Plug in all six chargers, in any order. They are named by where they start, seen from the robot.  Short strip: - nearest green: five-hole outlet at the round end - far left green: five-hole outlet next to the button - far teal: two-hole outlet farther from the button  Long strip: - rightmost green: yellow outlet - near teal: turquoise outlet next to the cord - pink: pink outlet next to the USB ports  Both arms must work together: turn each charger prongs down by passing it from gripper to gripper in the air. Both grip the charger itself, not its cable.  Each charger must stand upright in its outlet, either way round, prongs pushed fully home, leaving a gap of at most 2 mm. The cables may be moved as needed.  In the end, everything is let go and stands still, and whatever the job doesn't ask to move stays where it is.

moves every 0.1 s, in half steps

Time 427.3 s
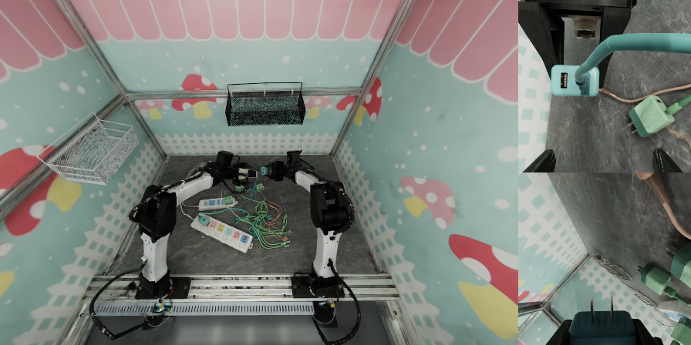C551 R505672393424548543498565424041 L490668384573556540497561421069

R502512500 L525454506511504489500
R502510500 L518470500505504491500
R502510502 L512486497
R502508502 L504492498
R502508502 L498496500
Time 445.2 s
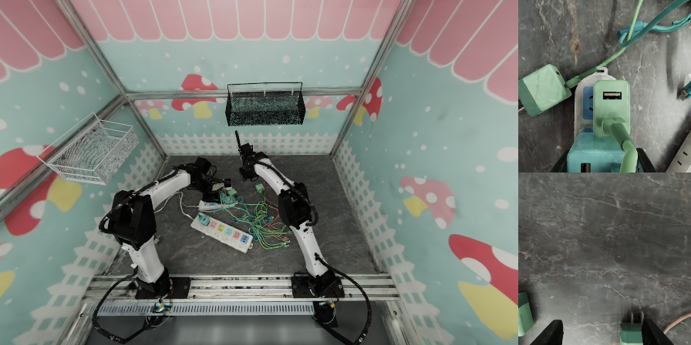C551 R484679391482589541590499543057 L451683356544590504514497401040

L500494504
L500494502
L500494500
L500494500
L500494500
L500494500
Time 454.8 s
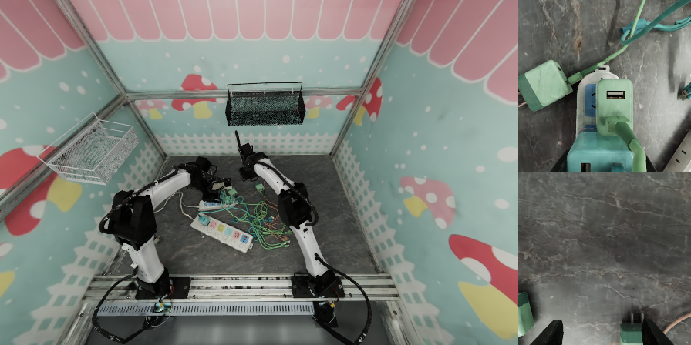C551 R484679391482590541590499543057 L450682356542591505517497401040

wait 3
L502502498
L502504498
L502506498
L500510496
L500512496
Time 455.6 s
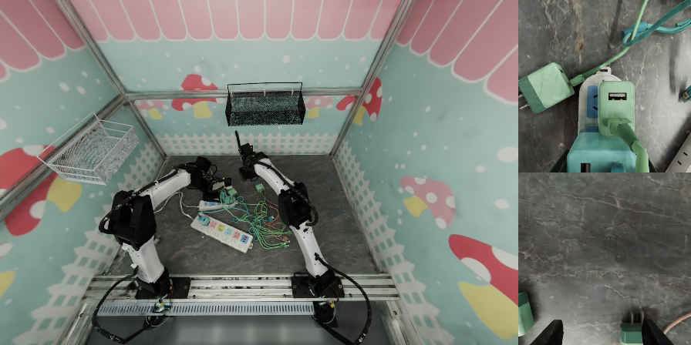C551 R484679391482590541590499543057 L451682357543590505517498401040

L500514496
L499518494
L497520492
L497520492
L497520490
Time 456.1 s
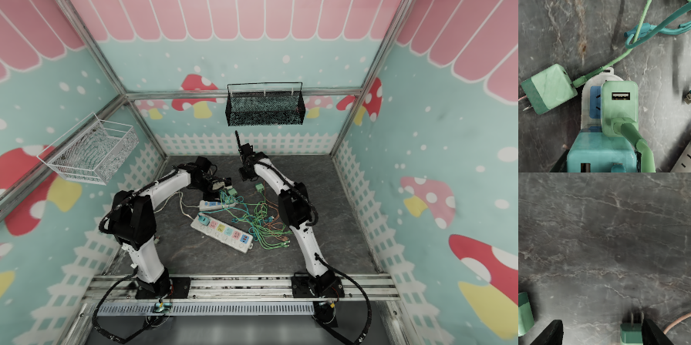C551 R484679391482590541590499543057 L451682357543590506517499401040

L497518490
L497518490
L497518490
L497514490
L497514492
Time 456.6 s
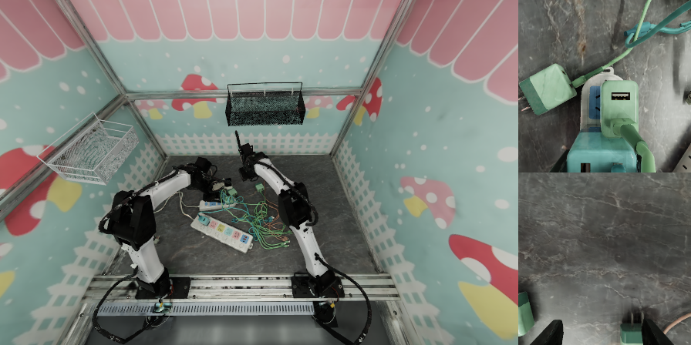C551 R484679391482590541590499543057 L451683357544590507516500401040

L497512492
L497512492
L497512492
L497512492
L497512492
L497512492
L497512492
L500504496498500502490
L500496500500500500490
L500492498
L500488496
L500490496
L499490494
L499492494
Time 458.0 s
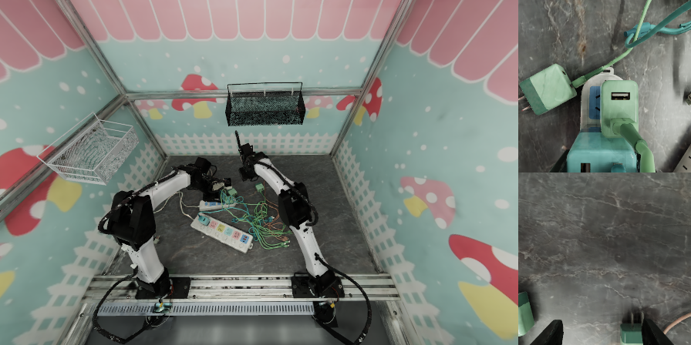C551 R484679391482590541590499543057 L451683357544589507517500401040

L497494494
L498494496
L500488500
L500488500
L498488500
L498488500
L498488500
L498488500
L498488500
L500490502
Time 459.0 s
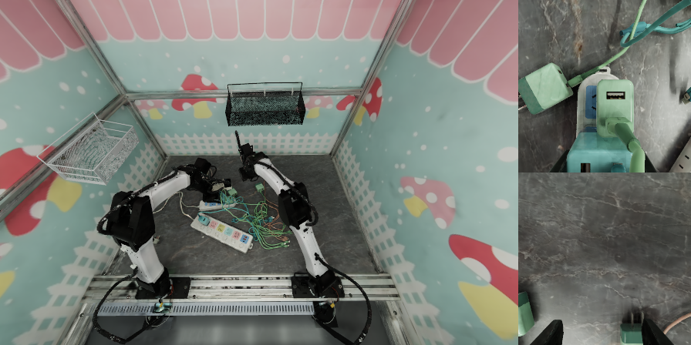C551 R484679391482590541590499543057 L451682356544589506517499401040

L500492504
L501496506
L501496508
L501496508
L501496508
L501496508
L501498508
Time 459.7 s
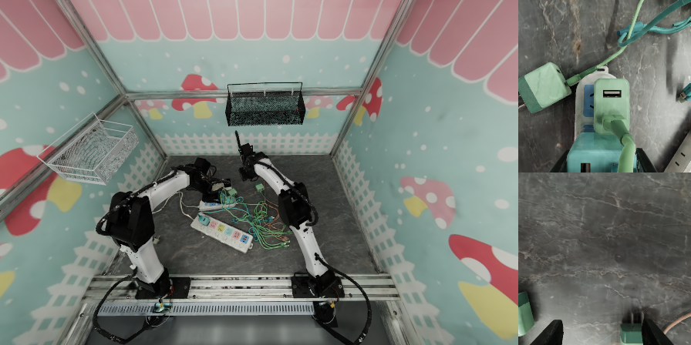C551 R484679391482590541590499543057 L451682356544589506517498401040

L501500506
L500500504
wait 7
L502502500
L502504500
L502506500
L502506498
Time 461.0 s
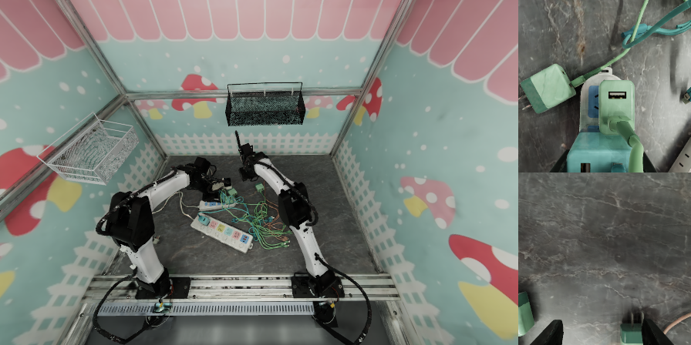C551 R484679391482590541590499543057 L451681357544589508517500401040

L502506498
L502506496
L502506496
L500506496
L500506496
L502506496
L502506496
L502506496
L500506496
L500506496
L500506496
L500506496
L500506496
L500506496
L500506496
L500504496
hold
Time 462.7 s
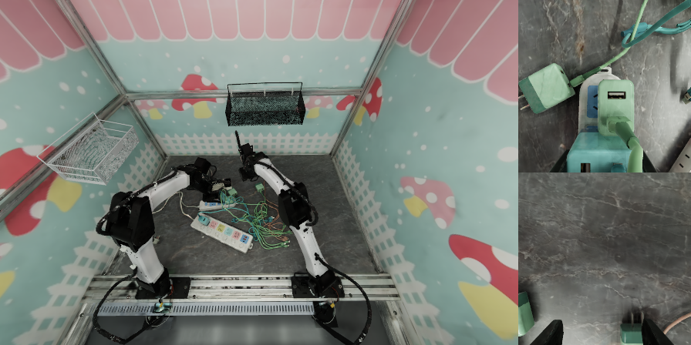C551 R484679391482590541590499543057 L451682356544590507517500401040

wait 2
L502502500498500498490
L502504498
L502506498496500498490
L502508498
L502508498
L502510498
L502510498496502498490
L502512498
L502510500
L502508498
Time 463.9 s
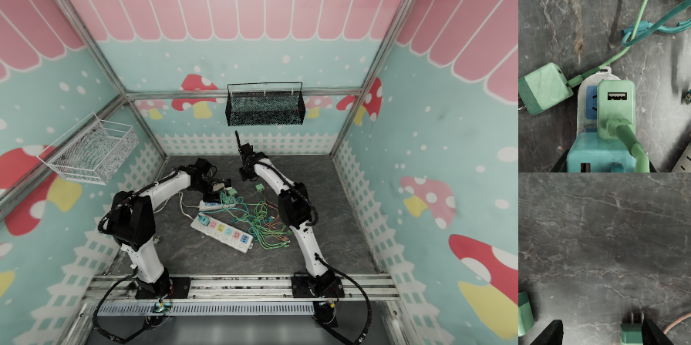C551 R484679391482590541590499543057 L451683356544590506517499401040

L500506498
L500506498
L500506498
L500506498
L500506498
hold
L500496498
L500494498
L500494498
L500494500
L502494500
L502494500
L502494500
L500494500
L500494502
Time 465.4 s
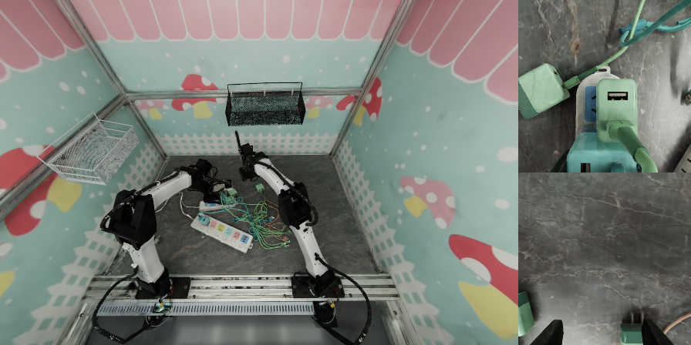C551 R484679391482590541590499543057 L451685356544589505516497401040

L500496502
L500496502
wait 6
L498508496498498504490
L497520492497496506490
L493530489495496507490
L490538485491496509490
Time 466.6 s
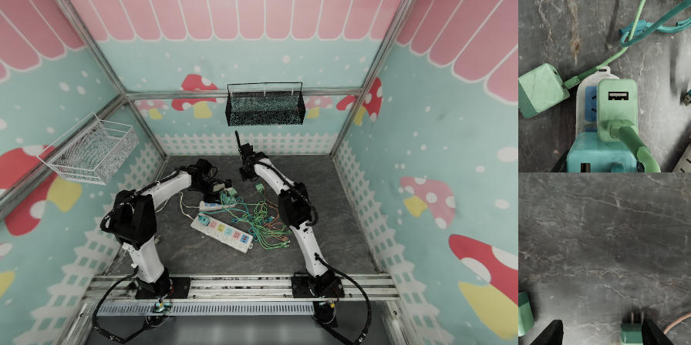C551 R484679391482590541590499543057 L451684356545589505516497401040

L488548479489496511490
L486556475487496511490
L483564472483496514490
L481570468481496516490
L478578462479498516490
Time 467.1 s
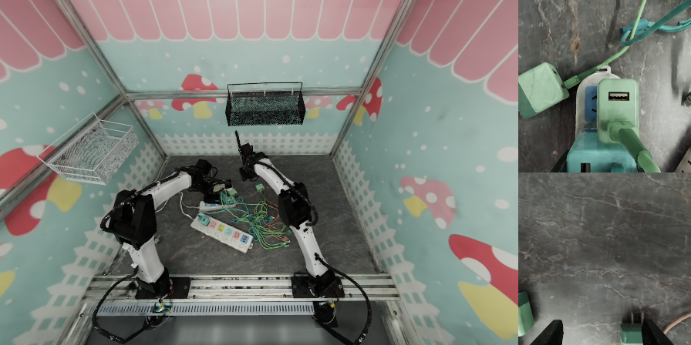C551 R484679391482590541590499543057 L451685356545589505517497401040

L476586458476498518490
L473590454476498518490
L471592453474498521490
L473590454474498521490
L471584455474498523490
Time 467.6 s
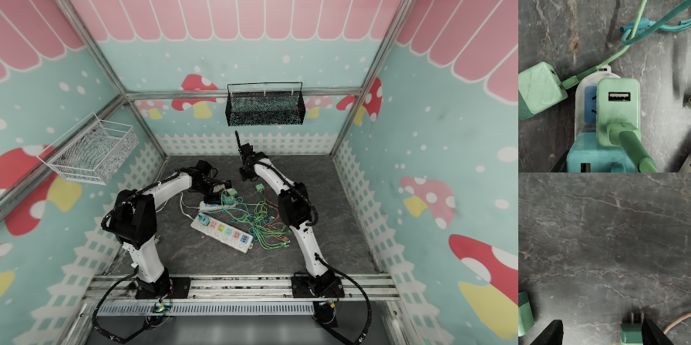C551 R484679391482590541590499543057 L451686356546589505517496402040

L481558470484498518490
L488532485493498513490
L493518493497498510490
L498502500503500506490
L498502500503500506490
L498504500503500506490
L496504498503500508490
L496504498503500508490
L496504498501500508490
L496504498501500508490
L496504498501500506490
L496504498
L496504498
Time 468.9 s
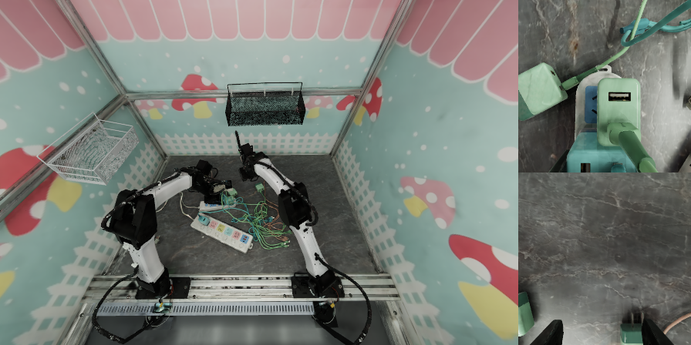C551 R484679391482590541590499543057 L452686356545589505517497401040

L496504498
L496506498
L496506498
L496506498
L496506498
L496506498
L496506498
L496504498
L496504498
L496504498
L496504498
L498504498
L498504498
L498504498
L498504498
L498504498
L498504498500498502517
L498504498500500502517
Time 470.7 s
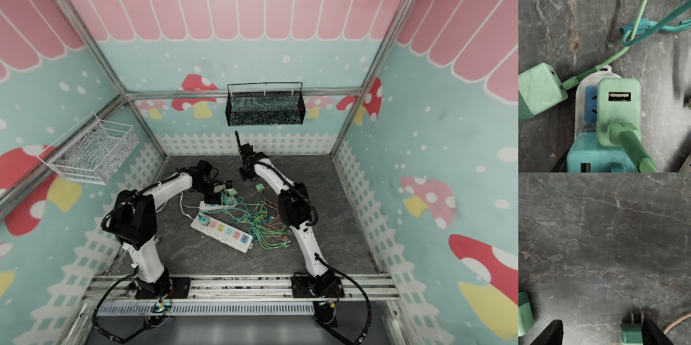C551 R484679391482590541590499543057 L451686356544590506517498402048

L498504498500500502515
L500504498
L502504498
L502504498
L502504498
L502504498
R479508488496492500500 L486482497
R457514476492484503500 L470460497
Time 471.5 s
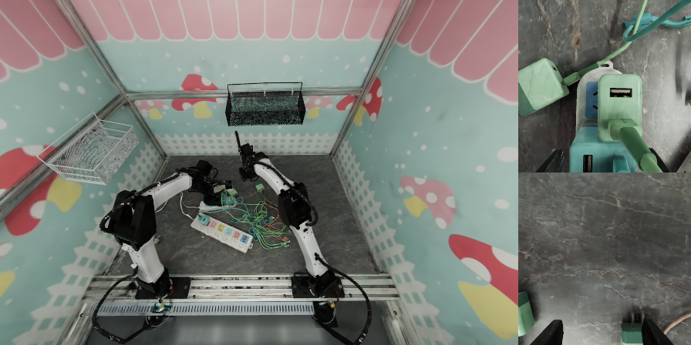C551 R483680390481590540590499544057 L450686355542591505518498402056

R427524457486472503508 L447414493500500498500
R408532443484464506508 L431370495
R414530440484464506508 L445322509513504493500
R428526443484468504500 L470296521521508490500
R458512466490480503500 L497312551535518485507
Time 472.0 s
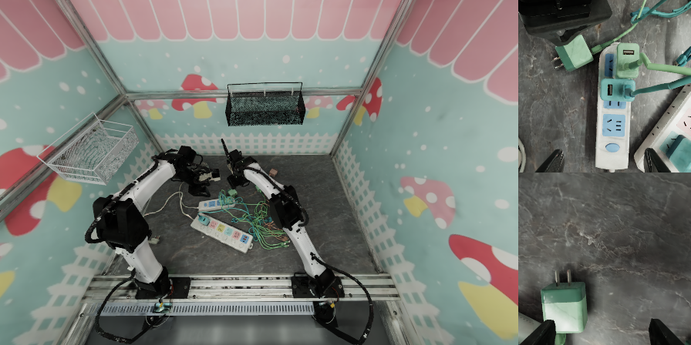C551 R467685381472592528580506559068 L439663359540591511519503402057

R482502484494488503500 L505340572543524484507
R499500492496494500500 L507392570539526484511
L506430566531524485508
L512464537517518484500
L518470522513514485500
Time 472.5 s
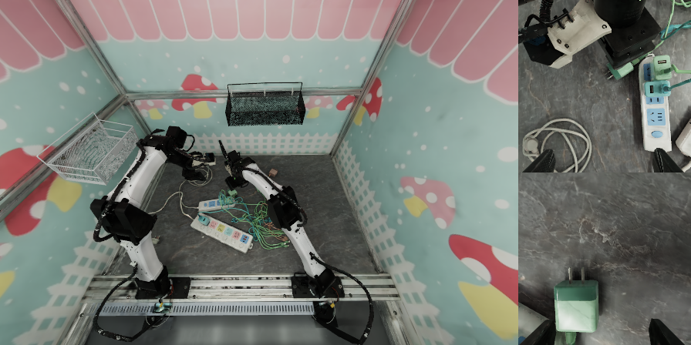C551 R466686379471592525578507562068 L437647370542588524510522403069

R502496502 L521472512508510483500
L521470512508510483500
L521470512508508483500
R500506500 L521470514508508483500
R500508500 L519476512507506485500
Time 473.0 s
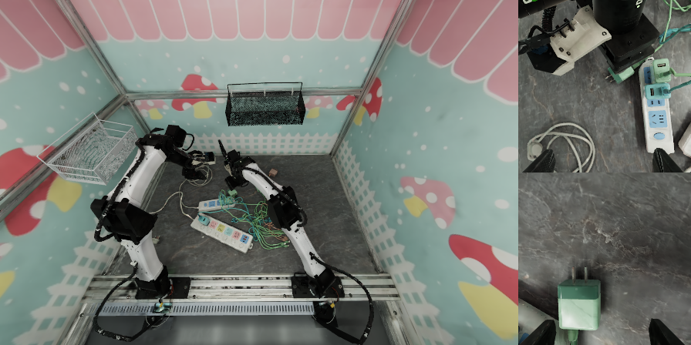C551 R466685379471592525578508563068 L438644370545586525507524403069

L515484509505504487500
L510492503503502492500
R500496502 L506496503501502494500
R500496502 L502498504
R500496502
